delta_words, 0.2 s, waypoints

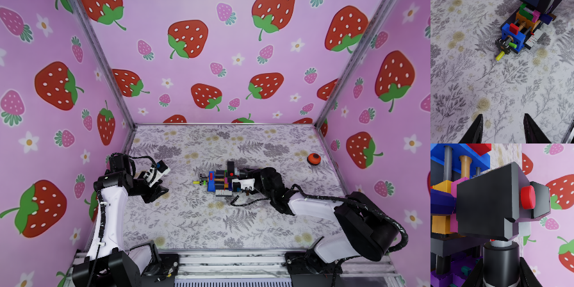R 136 768 459, -47 46 75, 0 -85 52, 36. L -207 698 360, 52 75 41, 62 0 -79, 44. Camera 883, 0 77 64, 100 0 0

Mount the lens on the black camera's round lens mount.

R right 10 up 2 tipaway 0 close 36 L right 1 tipright 1 open 1
